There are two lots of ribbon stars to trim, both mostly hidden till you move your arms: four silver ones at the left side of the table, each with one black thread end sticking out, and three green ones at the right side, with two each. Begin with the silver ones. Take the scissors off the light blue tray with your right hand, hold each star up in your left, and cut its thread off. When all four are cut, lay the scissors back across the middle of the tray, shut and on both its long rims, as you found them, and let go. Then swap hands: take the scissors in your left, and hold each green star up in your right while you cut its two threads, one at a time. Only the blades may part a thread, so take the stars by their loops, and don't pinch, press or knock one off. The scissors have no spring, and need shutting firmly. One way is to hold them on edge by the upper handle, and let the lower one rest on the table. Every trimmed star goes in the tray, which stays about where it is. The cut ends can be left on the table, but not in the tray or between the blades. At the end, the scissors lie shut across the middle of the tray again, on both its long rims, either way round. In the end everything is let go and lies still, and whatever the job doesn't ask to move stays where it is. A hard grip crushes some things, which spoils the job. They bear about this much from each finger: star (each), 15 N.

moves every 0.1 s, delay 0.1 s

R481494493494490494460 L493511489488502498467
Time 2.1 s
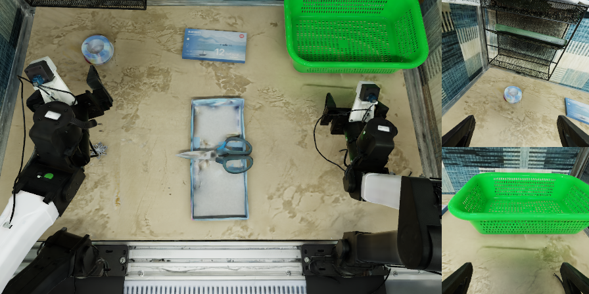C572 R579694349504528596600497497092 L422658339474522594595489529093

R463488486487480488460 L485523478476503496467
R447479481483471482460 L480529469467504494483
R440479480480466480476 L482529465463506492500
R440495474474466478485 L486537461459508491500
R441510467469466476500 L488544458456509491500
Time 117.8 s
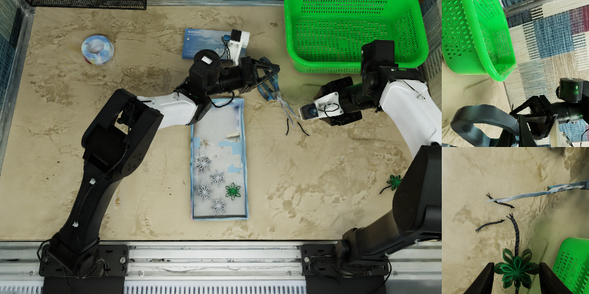C572 R563701342462590523471465589046 L536691365596504528511403477008

R497500500498499503500
R498501501
R499502499
R500501499
hold
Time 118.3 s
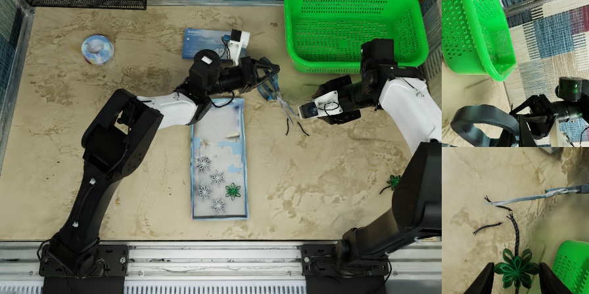C572 R562701343460589522470465589046 L536691365596504528511403477008

hold
hold
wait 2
R493500497501501497500
R486500494502502494500
R482500492502502494500
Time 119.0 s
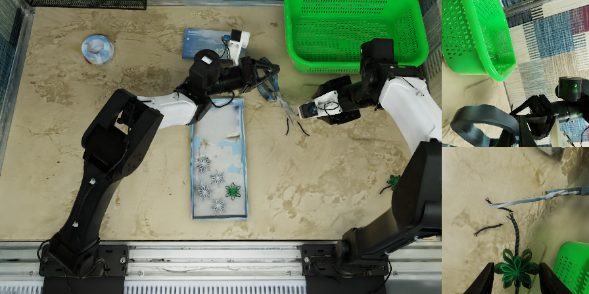C572 R561701342460589521470466589046 L536691365596504528511403477008

R481499491502502495500
R491496496503504497500 L500505500492499498493
R499497500503504497500 L500511500484499497493
R503498500503504497500 L500517500477499496493
R503498500503503497500 L499522499473499495493
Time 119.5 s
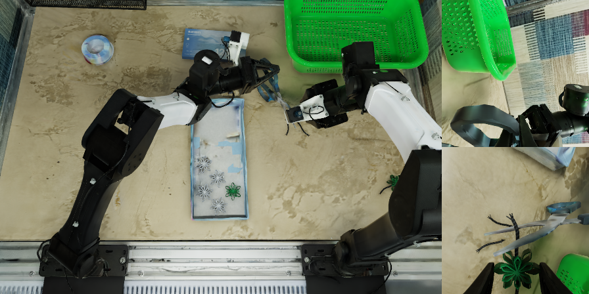C572 R555701340462590520470467589046 L536693364596506528509401490008

R503498499503502497500 L499526499472499496493
R502497499503502498500 L499527499472499497493
R502497499502501498500 L498534497476499501493
R500497502 L497543495479499505493
R499497503 L495556491479499509493
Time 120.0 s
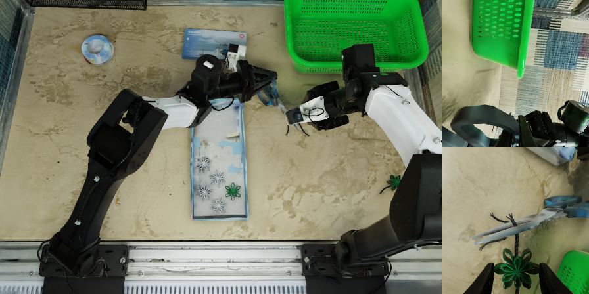C572 R556701339465591522470467590046 L536699364596509528505401513008

R499498503 L493572487477500513493
R499498502 L490586483473500516493
R499499502 L488601478469500520493
R499499502 L488598477471501519493
L488598477471501519493
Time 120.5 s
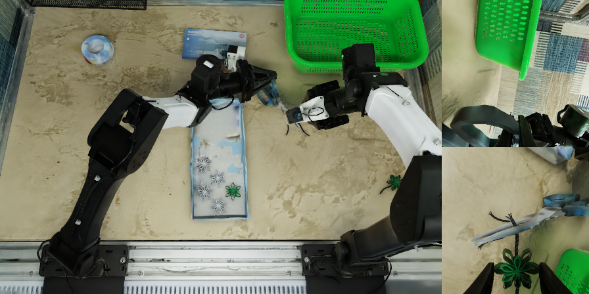C572 R556701339465591523471467590046 L536699364595509528505402517008

R505499503 L487597477472501519493
R511499505 L487598476472501519493
R520498508 L487597476472500519493
R528498511 L487597476472500519493
R522502508492519504500 L491573482479500514493
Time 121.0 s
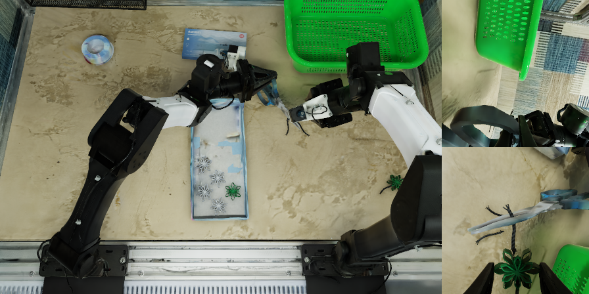C572 R562698343466590527473463589046 L536700364596509528505402517008

R511509501483538508500 L495549489487500509493
R503514496476557513500 L497531491492500506493
R502515496473569515500 L498515494496500503493
R503517497472577516500 L499507496499500501493
R505517497472581516500 L499498496501500499493
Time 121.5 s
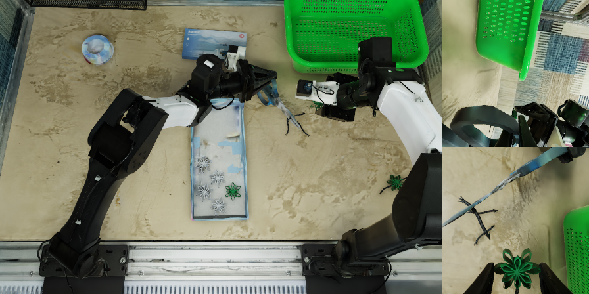C572 R562699344470591529542485590046 L536700364596509528505402517008

R505517497474583516500 L499492497509500501493
R505515498476584516500 L499487497517501503493
R505515498478585517500 L499482497523501504493
R505513499480585517500 L499476497527501504493
R505511500482586518500 L499474497528501504493
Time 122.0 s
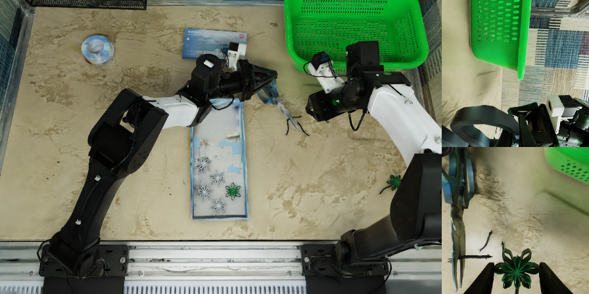C572 R561702344479593529596514523046 L536699365596508528508400502008

R504510500484586518500 L499472497529500504493
R504509500486586518500 L499473497523500502493
R504509500488586518500 L499473497516500501493
R505507501491577516500 L499471497511500499493
R506506501493568513500 L499470498509500498493
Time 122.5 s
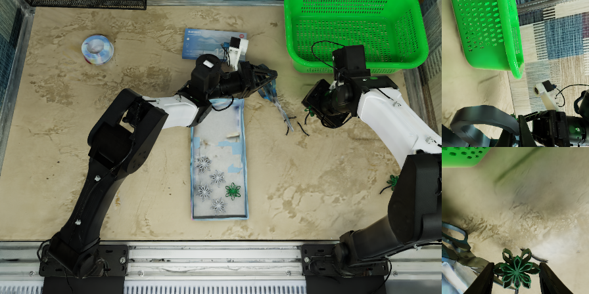C572 R558705344486595529559531426046 L536699365596508528513402483008

R508503501496547508500 L499470498507500498493
R508502501498529503500 L499470498507500498493
R509502500499516500500 L499470498506500498493
R509503499500509498500 L499471498506500498493
R508503499500505497500 L499471498506500498493
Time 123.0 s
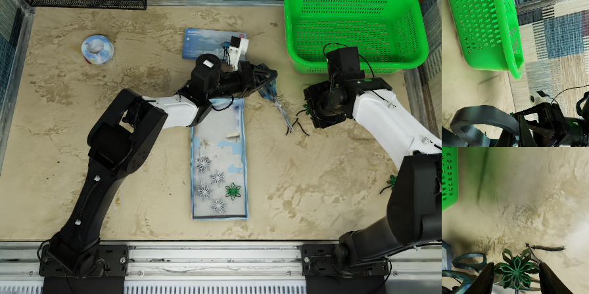C572 R559705345488595530531532411046 L536698365596508528514402482008

R508503499500503496500 L499472498506500498493
R507502499500502497500 L500474498506500497493
R505501499 L500482499504500498493
R503501499 L500494499
L500502499
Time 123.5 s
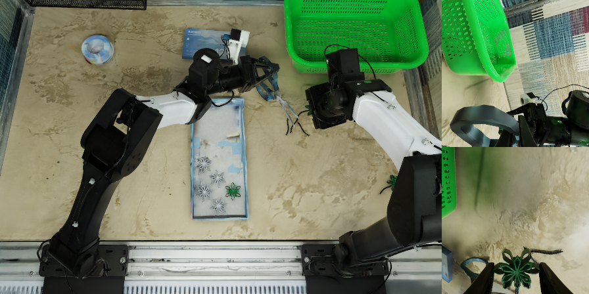C572 R560705345492595530530532410046 L536690365596504529511403477008

L500505499
L501504499
L501503500
L501503499
L501503499
L501503499
L501503500
L501503500
L501503500
L501503500
L501503500
L500502500
L500502500
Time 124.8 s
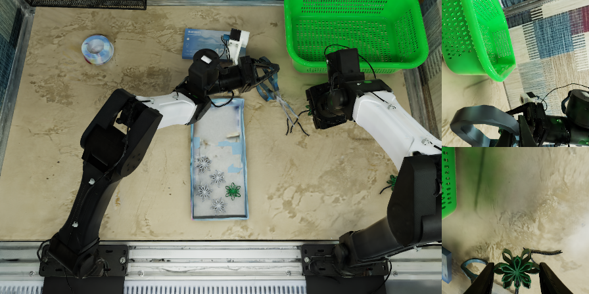C572 R560705345492595531530532410046 L536690365596504529511403477008

L500503500
L500503500
R497498499 L500502500
R495496498500500499500 L500502500501500500493
R494496497 L500502500
R493497496 L500502500
R491497495 L500503500
R490497493 L500504500
R486496491 L500504500
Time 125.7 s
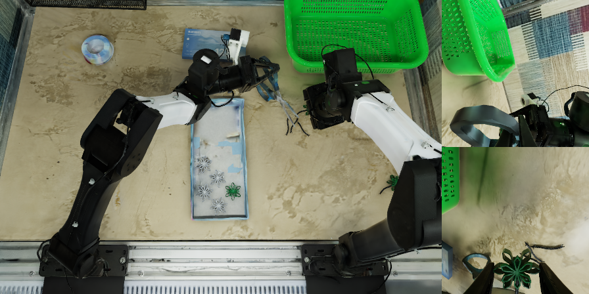C572 R557704344491595531531533411046 L536690365596503529511404476008

R484496489 L500504500
R489499491 L500509500492500500493
R496502494498503499500 L500514500483499498493
R502505496498503498500 L500519500476499497493
R503506496498503498500 L500523500471499496493
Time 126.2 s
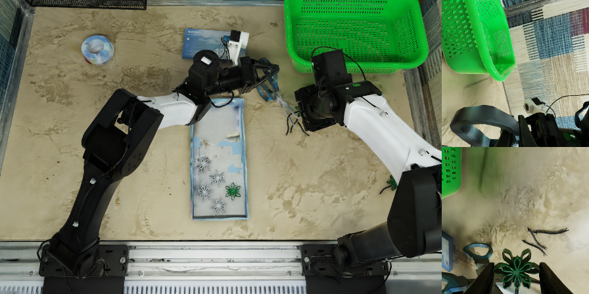C572 R553702342491594532531533411046 L536693365596505529509401487008

R503506496498502498500 L500527499470499496493
R502504497 L500530498470499497493
R501503499 L498539496473499501493
L497549493475500506493
R500500503 L495561490476501510493
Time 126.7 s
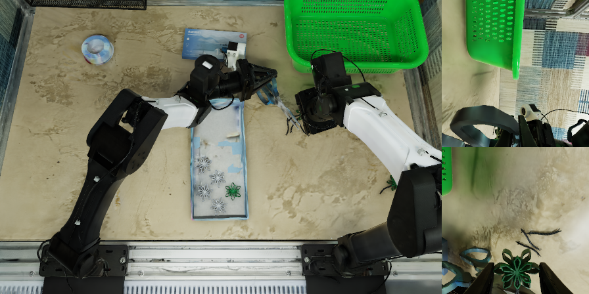C572 R554703340492595529532530410046 L536698364595507529504401510008

R499499504 L494575486474501514493
R498499505 L491587482472501517493
R497499506 L488598478469501520493
R497499505 L488595478470501520493
R497499505 L488595478470501519493
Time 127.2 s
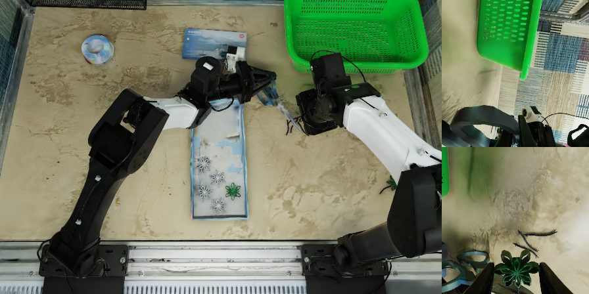C572 R554704340494595529530529409046 L536700364595509529505401515008

R502500508 L488595478471501519493
R508502510 L488594478471501519493
R516504515 L488594478471501519493
R523506518 L488594478471501519493
R518506513 L488594478471501519493
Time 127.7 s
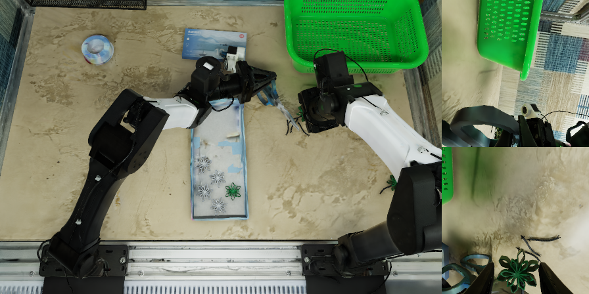C572 R559704345494594533528534410046 L536700364595509529505401515008

R510507502498497501500 L488594478471501519493
R503506495496497500500 L488594478471501519493
R501506493495497500500 L488594478471501519493
R502507492495498500500 L488594478471501519493
R502507492495498500500 L488594478471501519493
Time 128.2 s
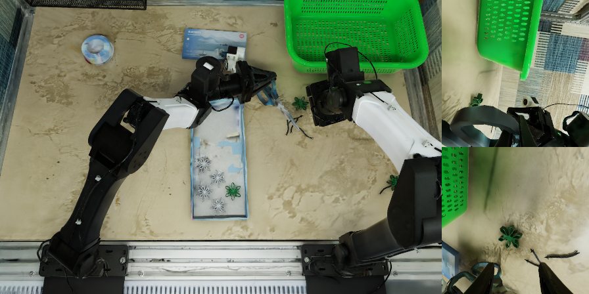C572 R560704347493594535529535411046 L536700364595509529505401515008

R502507492495499500500 L488594478471501519493
R502506492495499500500 L488594478471501519493
R502504494496499500500 L488594478471501519493
R502501497 L488594478471501519493
L488594478471501519493
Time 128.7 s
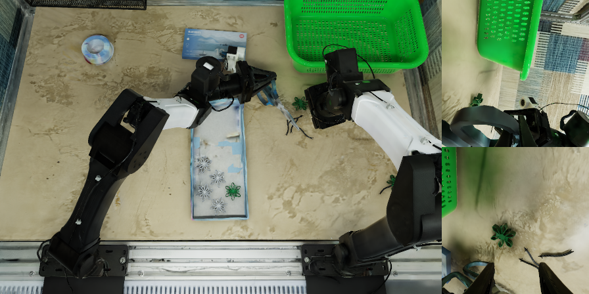C572 R560705345492595530531531410046 L536700364595509529505401515008

L488594478471501519493
L488594478471501519493
L488594478471501519493
R500500500501501500520 L492570484479501514493
R500500500501501500520 L496545490486501510493
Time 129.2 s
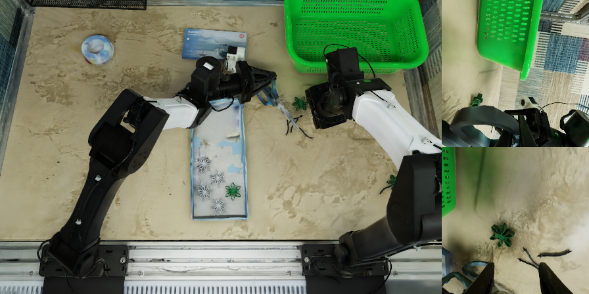C572 R560705345492595530531531410054 L536700364595509529505401515008

R500500500501501500512 L497528493491501506493
L499513496496501503493
L499504497498501502493
L500496498501501500493
L500490499508501502493
L500485499515502503493
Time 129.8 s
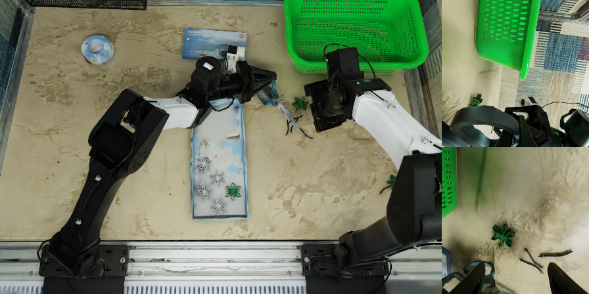C572 R560705345492595531530532410065 L536700364595508529505401512008

L500480499521502504493
L500475499525501505493
L500473500526501505493
L499471500526501505493
L499469500520501503493
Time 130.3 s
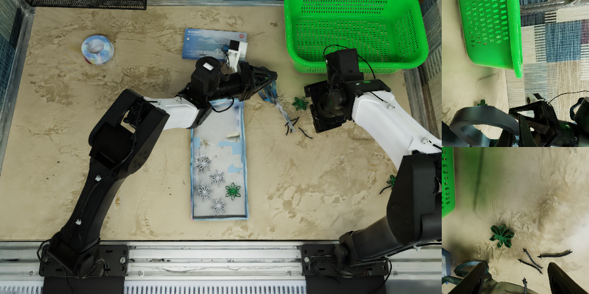C572 R560706345492595530530531410065 L536699364595507529512402485008

L499468500513500501493
R500498502504487492500 L497469500507507499493
R500498504507474486500 L494470499504514498493
R500497506510463480500 L493471499502519498493
R498496509512456477500 L491473500501522498493
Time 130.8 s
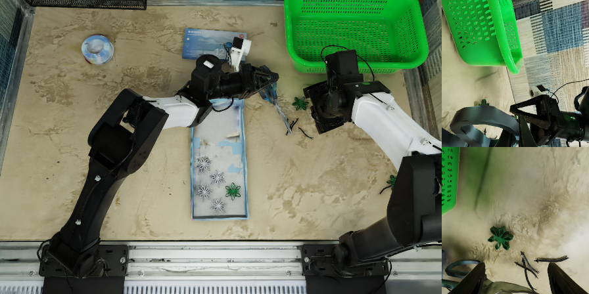C572 R561706345497594534552530420065 L536694364598505518509403476008

R497495510514453476500 L489483499499523499493
R497494512514452475500 L490496495496525500493
R497494513515452475500 L493506492495520502493
R496493514515451475500 L495509491494513503493
R495494514515451475500 L496506493494508502493
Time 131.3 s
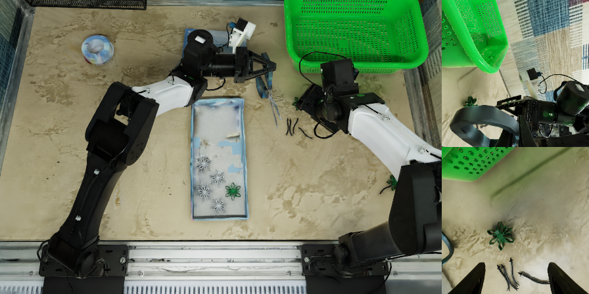C572 R561707346500589545592518465065 L534691364600503498502403475008

R494493514516450474500 L496501497496504501493
R490497519514460480500 L497500499497503501493
R487502522511471486500 L497500501497502501493
R483508527508482492500 L498499501497501501493
R481519525505489495500 L499499501
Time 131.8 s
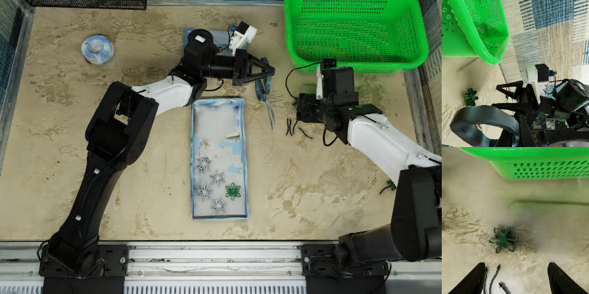C572 R560708349498584555600501502065 L534691363600504494502403476008

R485516520503493498500
R489504517504496500500 L499499501
R492494516505497500500 L499498502
R493493514504497501500 L499498502
R493494513503497500500 L499498501
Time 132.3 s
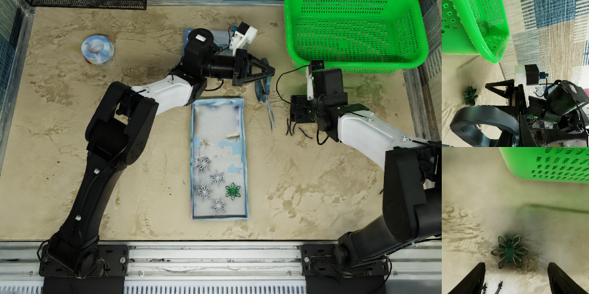C572 R558713351498584554600498506065 L533692363600504494503402478008

R493496511503497501500
R494498509502498501500
R495502503
R496502501
R497500500
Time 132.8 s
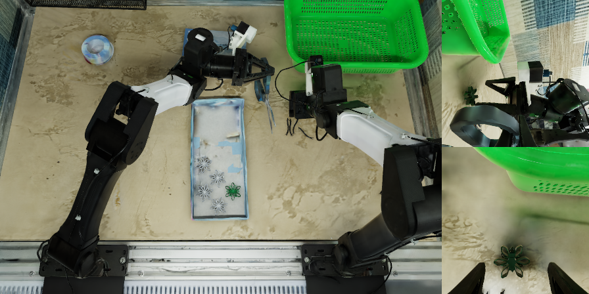C572 R557712354498583556600498507065 L533692363600504494503402478008

R498499501
hold
hold
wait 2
R498509499500498500500
R496517498500497500500
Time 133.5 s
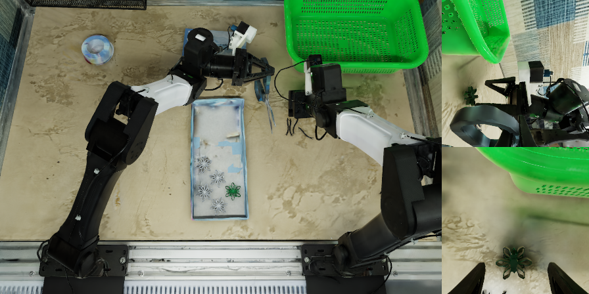C572 R556712355497582556600499508065 L533692363600504494503402478008

R496521498
R498522495
R500516494
R501511493
R502507494
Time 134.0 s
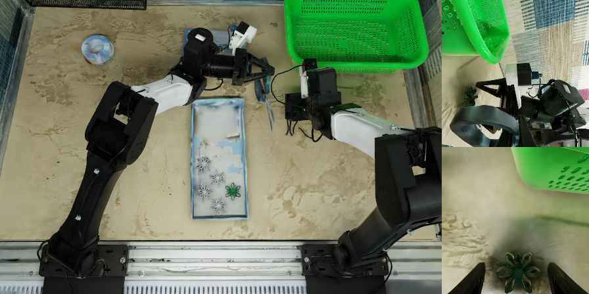C572 R555717355495582557600499510065 L533691363600504494502403478008

R502506494
R502506493499500499495
R502506493498500499495
R502506492498500499491
R502505493498500499494
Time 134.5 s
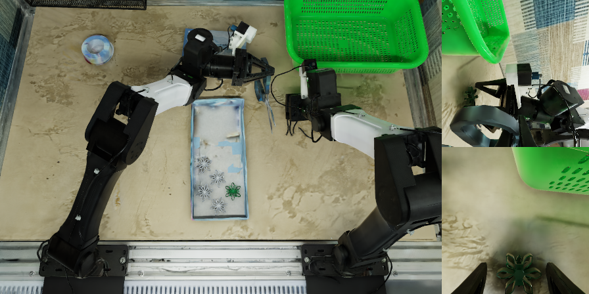C572 R555718355495582557599499510059 L533692363600504494502403478008

R502504495499500499491
R501501498500500500494
R500499500500500500491
R500498501500500500493
R500497501
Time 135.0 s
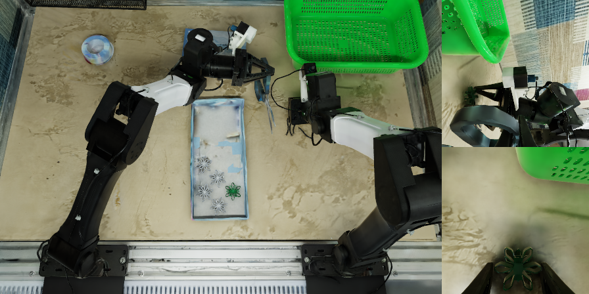C572 R555719353496583556599498510046 L533692363600504494502403478008

R500497501
R503481495
R506465489
R509449484
R511441482
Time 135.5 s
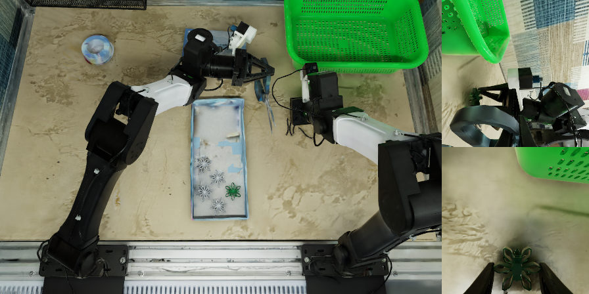C572 R556709350495582557599498511046 L533692363600504494502403478008

R509460486
R507481491
R505498494496500500500
R505501496497501500500
R504499499
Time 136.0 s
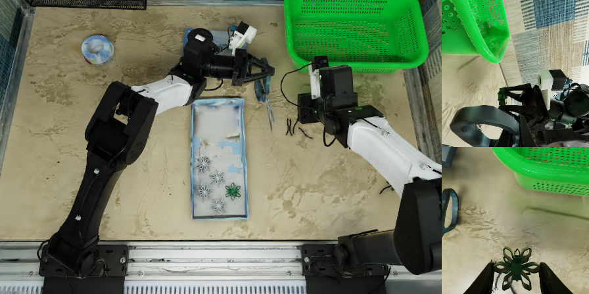C572 R557703347495582556599498512046 L533692363600504494502403478008

R503498500
R503497501
R502497502
R500496502
R499496502
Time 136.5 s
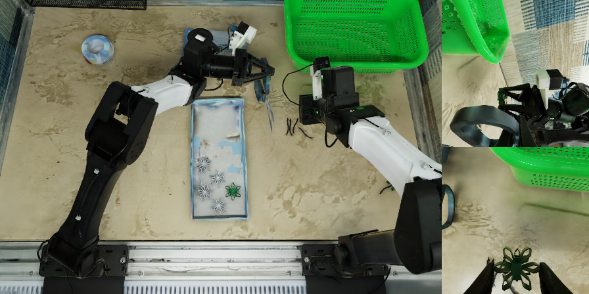C572 R558703347496583555599498511046 L533692363600504494502403478008

R499496502
R500497502
R499498501
hold
hold
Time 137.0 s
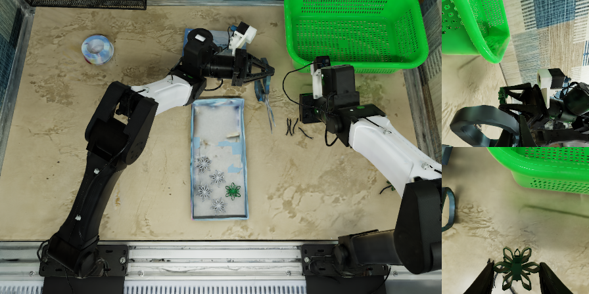C572 R558702347495583556599498511046 L533692363600504494502402478008

R500497473500492500500
R500495445499485500500
R498496422497479499500
R496500415495475498500
R483507423494470497500
R472514428491466496500
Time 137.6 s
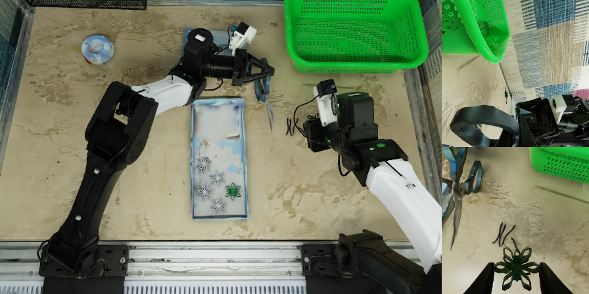C572 R557695325483580558595498531046 L533692363600504494502402478008

R454518442491459496500
R443519452491454495500
R435519466492452495500
R431515477494451496500
R427508497497454498500
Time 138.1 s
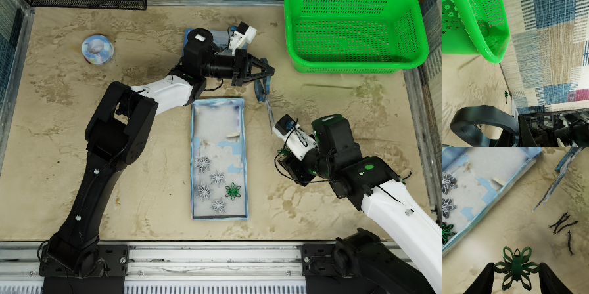C572 R535699309461586534563499577046 L533692363600504494502402478008

R423503510500456500500
R420503521501457500500
R420504525501457501500
R437511519500469501500
R456520508498480500500
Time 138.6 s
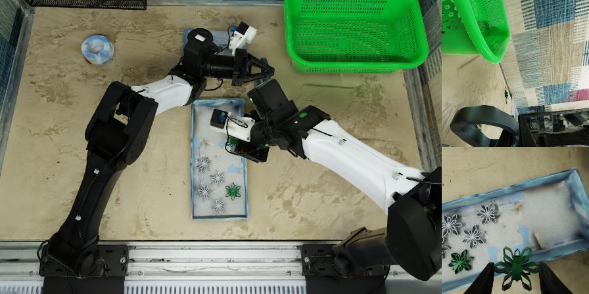C572 R503699321450586511516497599046 L533692363600504494502402478008

R480533494497489499500 L502499501501494500493
R491542492497493499500 L505498502502487500493
R496544493497496499500 L506497503503481500493
R499546491497497499500 L509493504506479499493
R499539491497497499500 L512490504507478498493
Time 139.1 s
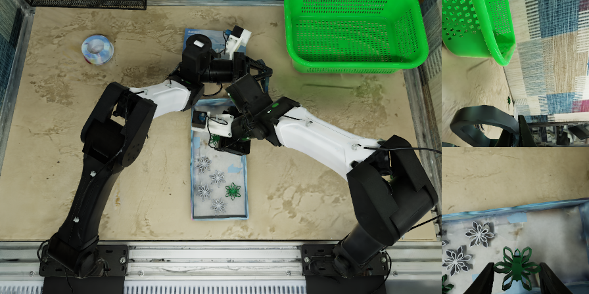C572 R500711321450586508511497599046 L533694363599507511510402480008

R499530491497497500500 L512489506508477498493
R498522492498497500500 L508489507507482497493
R499519491497497500500 L504489508506488497493
R501519490497497499500 L501489508505493497493
R500518490496498499500 L502490504504497497493
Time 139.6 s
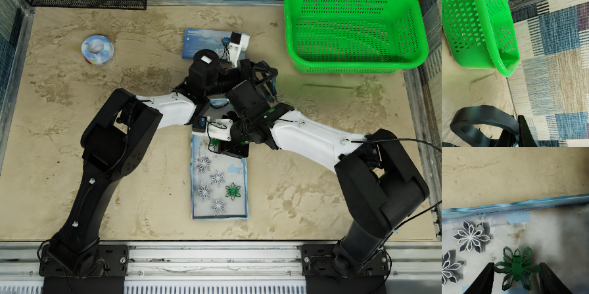C572 R499713322449586509511496599046 L535693364596508528514403479008

R500518490496498499500 L503491500504499498493
R501517490496498499500 L503491499504500498493
R501517490496498499500 L503492499503500498493
R501515491497498499500 L503493498502501498493
R501508492497498499500 L503495498
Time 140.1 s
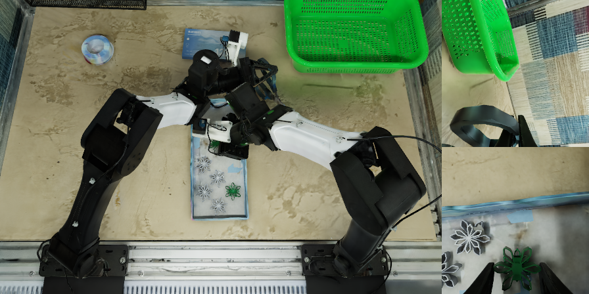C572 R500717321450586507510498599046 L536692365596506529513404476008

R500503495 L501497499
R500500497
hold
hold
hold
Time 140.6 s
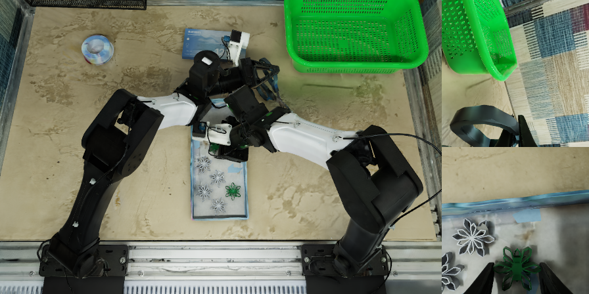C572 R499717320449586505509499600046 L536691364596505529512404475008

R501500499500500499510
R501500499500500499510
R501477500500501499506
R501454501
R518447500501512498500
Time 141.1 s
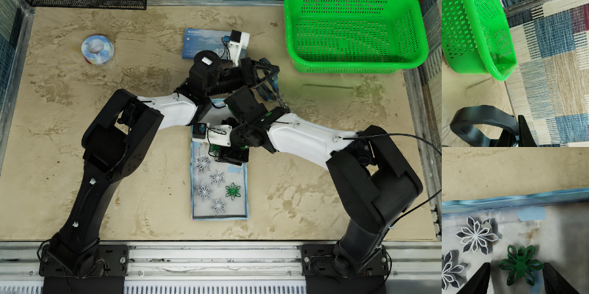C572 R500714318451587502509502600054 L536691364596505529512404476008

R534446500503524498500
R561466494501540494500
R580489492497551490500
R591503494494559489517
R592504497494562489517
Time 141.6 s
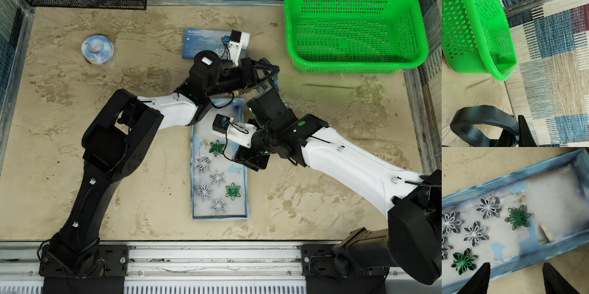C572 R519704313461590519546501589062 L536691364596505529512404476008

R591501497495564491509
R591500496495564491500
R592501493494564492500
R593502490492563493500
R593503486491562494500
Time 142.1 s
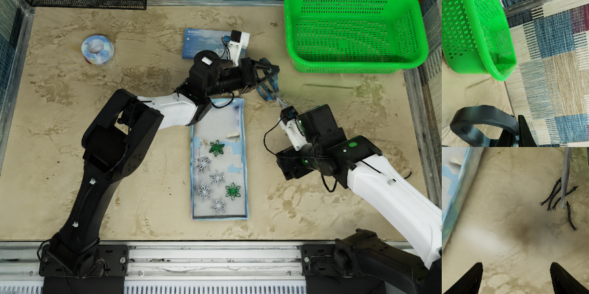C572 R555704310491595529597502524070 L536691364596504529512404476008

R592503483491561496500
R590503481491559497500
R587503479490558498500
R585503479491557500500
R583502481491556501500
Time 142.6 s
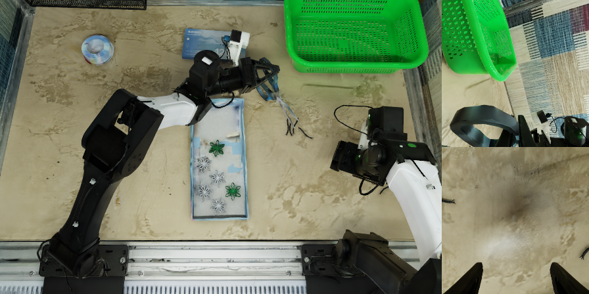C572 R587707304507599515588501453070 L536691364596504529512404476008

R582500486493555502500
R580499489495554503500
R555509493498537502500
R530519496500520500500
R509515500501507498500
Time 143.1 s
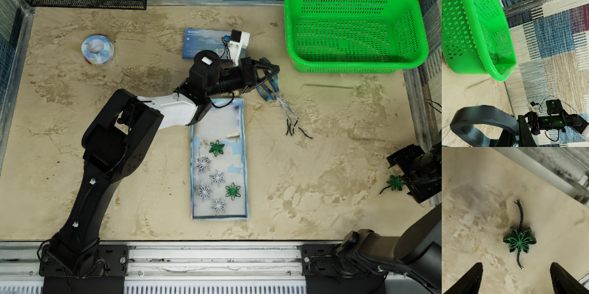C572 R613711299506600501546498411070 L536691364596504529512404476008

R506508501501504497500
R507501501501503497500
R506499500500503497500
R505500499500503497500
R505499498500503497500
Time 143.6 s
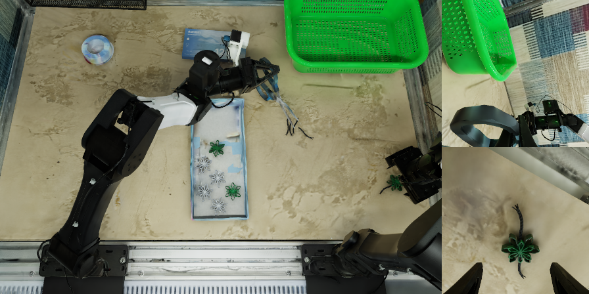C572 R613713300506600502545499411070 L536691364596504529512404476008

R505499498500502497500
R504500497
R503500497
R502499498
R502498499
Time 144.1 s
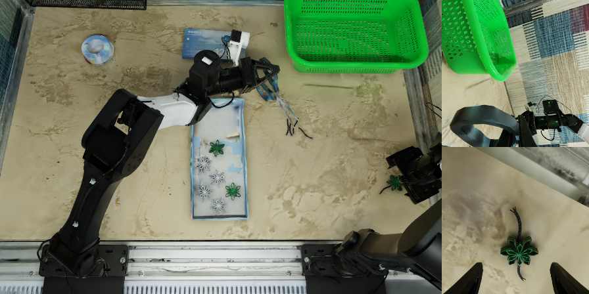C572 R614714300507600502544498410070 L536691364596504529512404476008

R501498499
R501498500
hold
hold
hold
